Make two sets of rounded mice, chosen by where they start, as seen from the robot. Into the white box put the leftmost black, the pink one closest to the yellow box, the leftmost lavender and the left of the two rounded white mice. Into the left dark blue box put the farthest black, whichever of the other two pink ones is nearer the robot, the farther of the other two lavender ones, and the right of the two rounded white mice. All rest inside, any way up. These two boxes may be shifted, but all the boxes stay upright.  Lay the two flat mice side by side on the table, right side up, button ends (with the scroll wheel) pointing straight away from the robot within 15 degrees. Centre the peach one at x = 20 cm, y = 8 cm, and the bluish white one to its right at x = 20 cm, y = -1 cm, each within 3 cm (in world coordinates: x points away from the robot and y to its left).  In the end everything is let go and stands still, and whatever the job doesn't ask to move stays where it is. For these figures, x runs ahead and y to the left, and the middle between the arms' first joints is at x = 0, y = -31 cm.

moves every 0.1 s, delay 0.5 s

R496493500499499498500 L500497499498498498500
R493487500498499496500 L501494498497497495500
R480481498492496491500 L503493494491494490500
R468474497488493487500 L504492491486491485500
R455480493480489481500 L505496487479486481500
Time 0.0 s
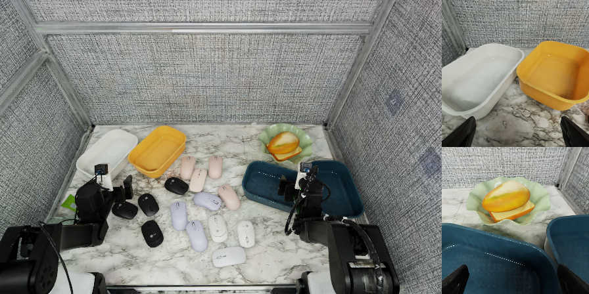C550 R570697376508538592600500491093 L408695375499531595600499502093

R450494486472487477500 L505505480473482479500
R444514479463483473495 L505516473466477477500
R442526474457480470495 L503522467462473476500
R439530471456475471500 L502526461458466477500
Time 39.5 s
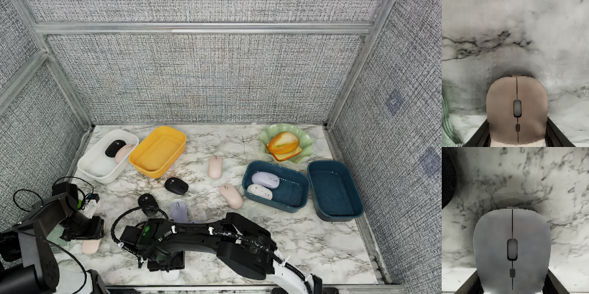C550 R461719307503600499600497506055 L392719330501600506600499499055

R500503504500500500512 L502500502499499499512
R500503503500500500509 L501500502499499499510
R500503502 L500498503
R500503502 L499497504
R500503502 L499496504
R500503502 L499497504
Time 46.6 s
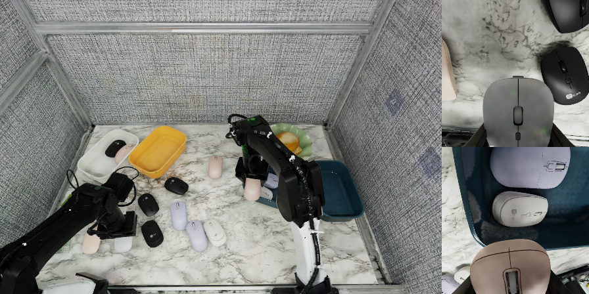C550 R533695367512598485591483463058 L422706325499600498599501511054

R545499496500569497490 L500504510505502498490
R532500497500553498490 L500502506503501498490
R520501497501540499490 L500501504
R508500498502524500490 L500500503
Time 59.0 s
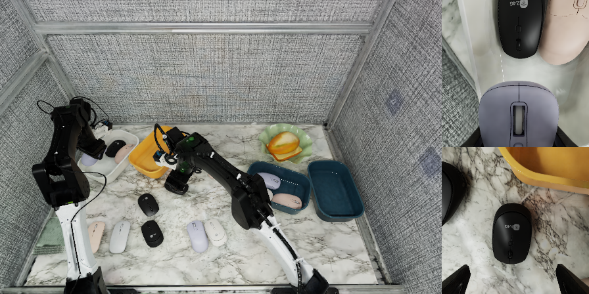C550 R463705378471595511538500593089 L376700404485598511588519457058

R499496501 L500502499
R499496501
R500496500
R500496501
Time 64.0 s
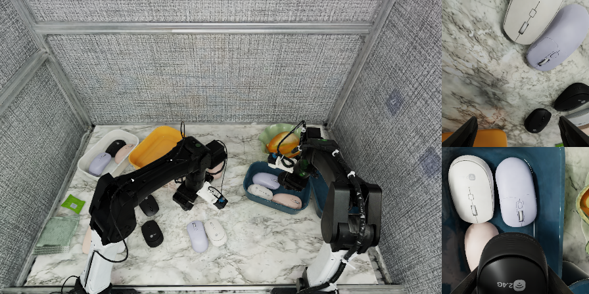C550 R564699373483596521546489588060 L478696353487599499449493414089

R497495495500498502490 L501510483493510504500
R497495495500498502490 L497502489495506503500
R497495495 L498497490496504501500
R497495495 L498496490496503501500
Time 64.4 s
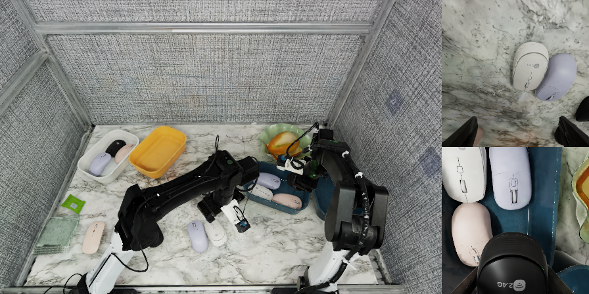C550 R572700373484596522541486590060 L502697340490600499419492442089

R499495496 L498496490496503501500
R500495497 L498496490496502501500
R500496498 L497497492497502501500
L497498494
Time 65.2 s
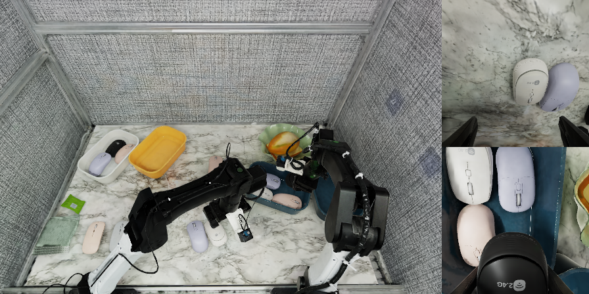C550 R571699372482596522538486591060 L504701336487599495414486451089

hold
hold
hold
hold
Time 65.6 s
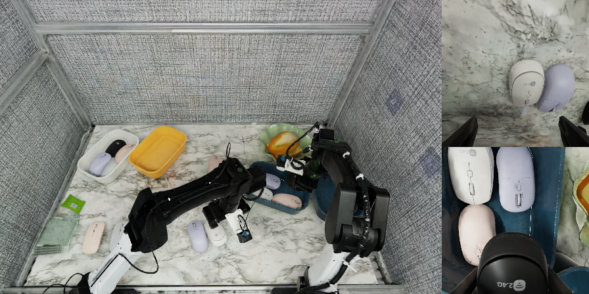C550 R571698372482596522538486591060 L504701335486599493414485452089

hold
R497509504501500505490 L498506500500500502500
R493517508503500509490 L496513499499500504500
R484530513504500513490 L494523499500500505500
R476540520505500516490 L494532500500500505500
R475541522505500513490 L495534502502501504500
R478537522504500509490 L498529505504500500500
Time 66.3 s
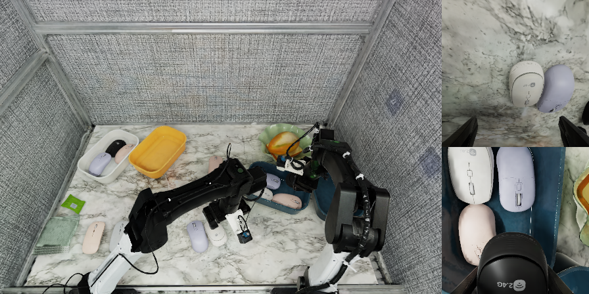C550 R571698372482596522538486591060 L504701335486599493413485452089

R484523520505500505490 L501523506505500498500
R487518516503499503490 L503517507505500496500
R490515508500499502514 L507507509506500495500
R492512504499499502509 L507502509506500494500
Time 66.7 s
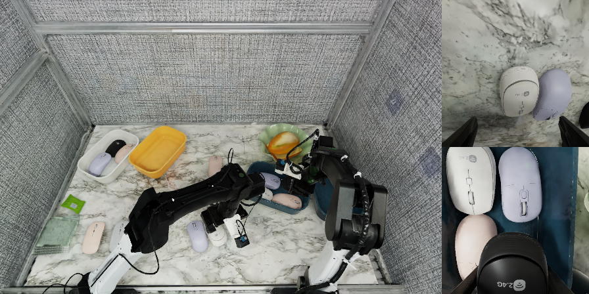C550 R568707372472593524541490591060 L501707333480598490414478453089

R493509502499499502506 L507506509505500496492
R493510500 L506511508504500497492
R498495499499499501500 L506518508503500498486
R502480497501498500500 L504522507502500500490
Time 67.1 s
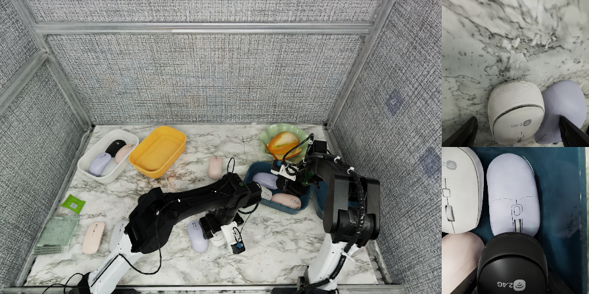C550 R565712377468590528542487590060 L498717332477597489415474454089

R509457490500501500500 L502520506502500501466
R514435485500503500500 L501518506501500502470
R519424478496518499514 L501511505501500501484
R521426470490532499514 L501507505501500501484
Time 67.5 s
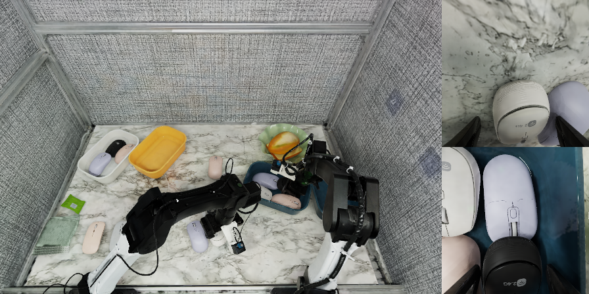C550 R565713378467590529542486590068 L499717332481598492414479453080

R518455457482549501518 L505498508501500502484
R518480449477562502510 L510488510500500503490
R520499449478569503506 L504461514502496501490
R522506452481573502500 L492438513504492500490
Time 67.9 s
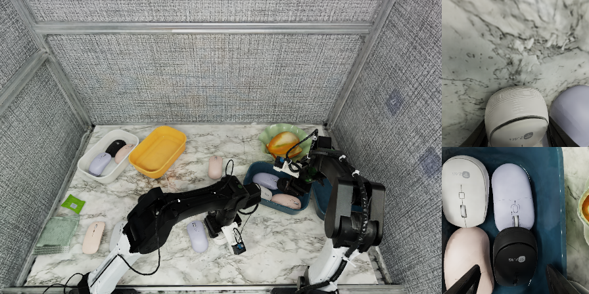C550 R566705375467590528543488590068 L500719333481598492414479453060

R521505464487562500500 L463432513504484502490
R518502475492550498500 L443430517506477502490
R512500487496532497500 L426440529509468499490
R508500494498518497500 L420454538511462496490
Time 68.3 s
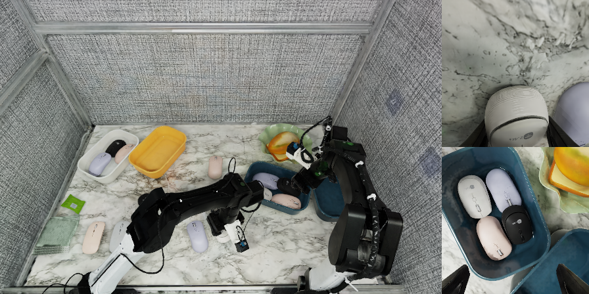C550 R571685365480593531577496563091 L503717335482598493414481453060

R506499498500509497500 L421474543512459495490
R505499499500505497500 L428487548513457494490
R504498500500503497500 L433495549513457492490
R504498500501502497500 L434496549513456491490
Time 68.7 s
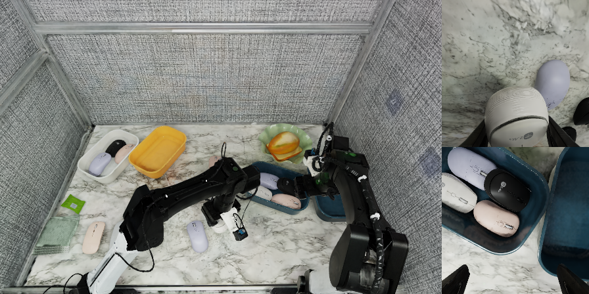C550 R576687354494597525599503511091 L496700338484598493421482442060

R503498500501501497500 L434495550513456490490
R502497501 L434492551512456489490
R501498501 L435494553511457489490
L434497553509457490490
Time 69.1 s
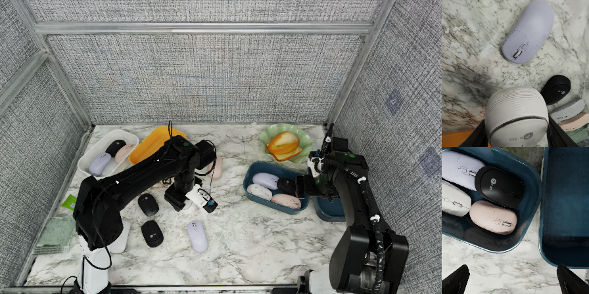C550 R576687353496597523600504501091 L471692347488599493446487417060

L432499551507457490490
L431501551505457490490
L430503549503457490490
L430503545501457489490
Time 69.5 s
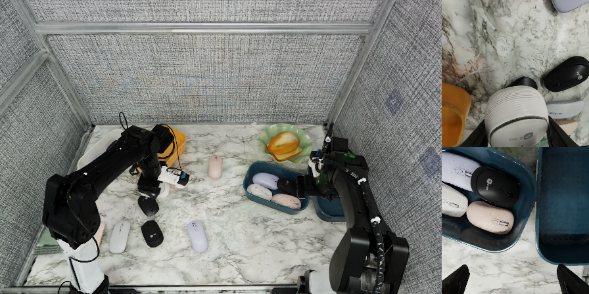C550 R577687353499597524600501499091 L447692360496600496489496401060

L432500543500458489490
L433498542500459489490
L441502538500463489490
L448507532499467490490
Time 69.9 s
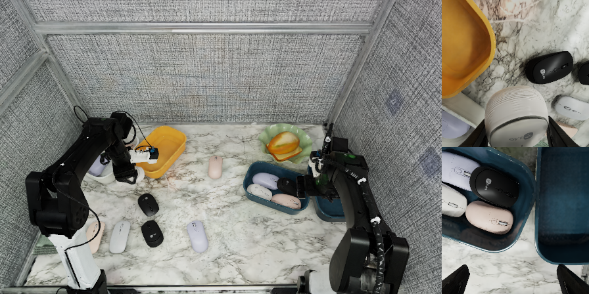C550 R577687353499597524600501499091 L423692374504600502534500406060

L466512520498476491490
L481515513497483493490
L493511504497490495490
L498505504499494497490
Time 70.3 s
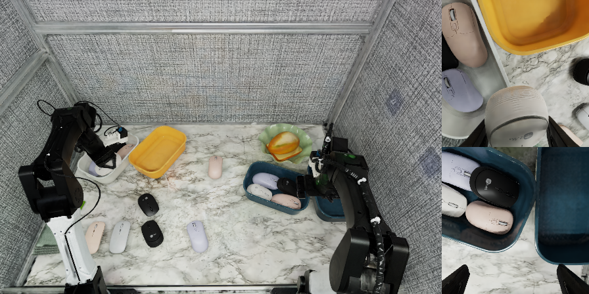C550 R577686353499597524600501499091 L396692390513599508574496433060

L498502504501496498490
L497501505502496499490
L497501506502497499490
L497501506502497499490
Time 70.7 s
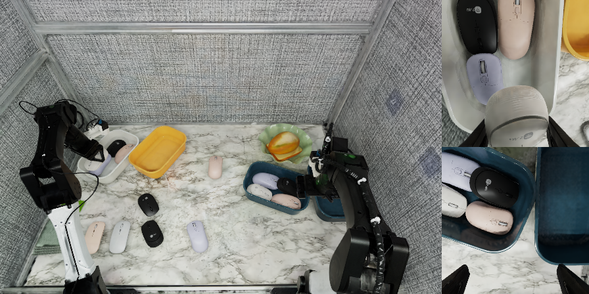C550 R577686353499597524600501499091 L383696397517598510587489452060

L497501506502498500490
L497501506
L498502504
L498502503
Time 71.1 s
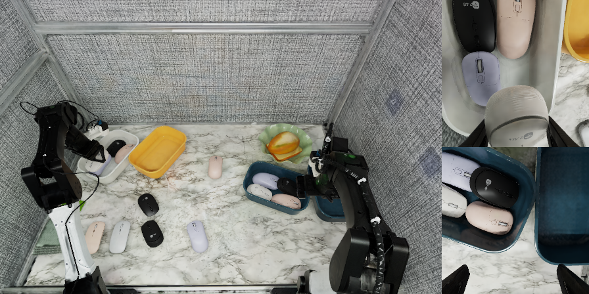C550 R577686353500597524600501499091 L384696396519598508588487455060

L499502501
hold
hold
hold
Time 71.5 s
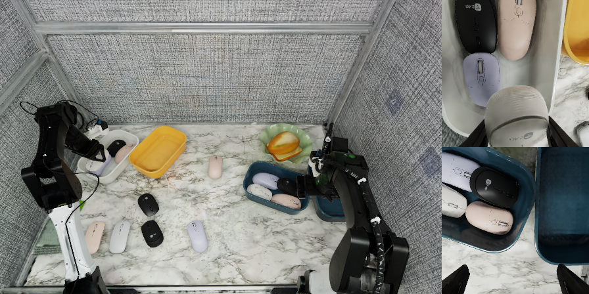C550 R577686353500597524600501499091 L384696397519598509589486456060

hold
L502509499497501501490
L504518500494501502490
L508532501491502503490
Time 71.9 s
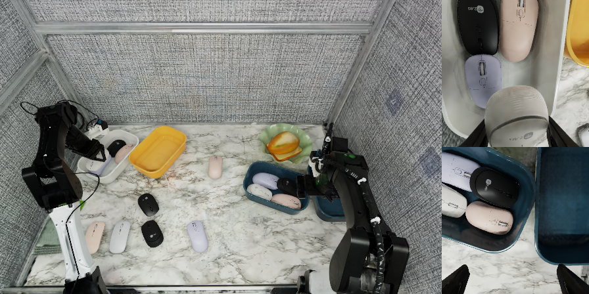C550 R577686353500597524600501499091 L384697398519598510589487456060

L510541501490502504490
L512542500491502503490
L510540501493502503490
L504528501497501503490
L501518501499500503490
L499509500500500503490
L499501502502500504490
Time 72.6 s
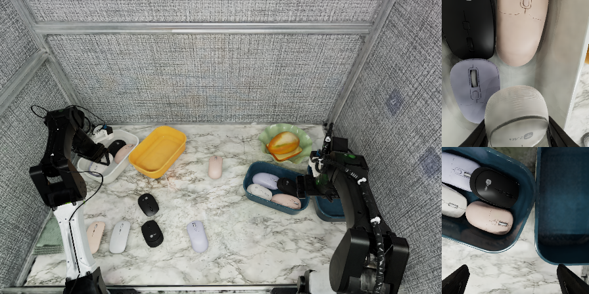C550 R577686353500597524600501499091 L385706399519598503589484456060

L499497502502501504514
L499495501502501503509
L498492501502501503506
L498493500501501503500
